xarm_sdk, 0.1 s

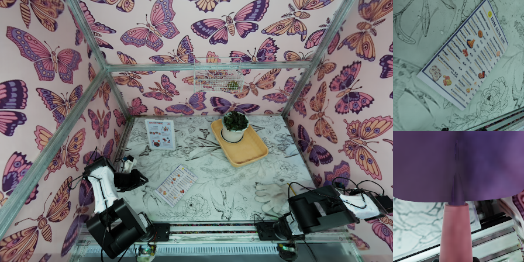R 60 -528 81, 18 -19 -97, -31 -94 13, 21. L 184 319 149, 26 -54 -80, 14 -80 59, 25. Camera -118 68 880, 64 1 -77, -1 -100 -1
right.set_servo_cartesian([60.4, -528.5, 80.7, 172.6, -13.1, -16.7])
right.set_gripper_position(198)
left.set_servo_cartesian([184.3, 319.0, 148.9, 143.6, -7.6, 15.9])
left.set_gripper_position(235)

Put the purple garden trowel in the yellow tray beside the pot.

right.set_servo_cartesian([62.4, -512.1, 117.0, 174.1, -11.8, -16.9])
right.set_gripper_position(0)
left.set_servo_cartesian([184.1, 318.8, 148.9, 143.6, -7.6, 15.8])
left.set_gripper_position(238)
